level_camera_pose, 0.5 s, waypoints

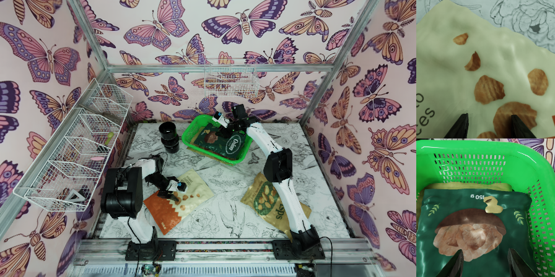R 60 771 692, -64 68 35, 45 -4 89, 49. L -148 849 342, 56 80 -19, -31 -1 -95, 41. Camera 883, 0 77 64, 100 0 0
R515693423436568535545496589049 L463712336556580481469499405041

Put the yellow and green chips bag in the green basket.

R532678406445572542560499580056 L468700335560578480470499405039
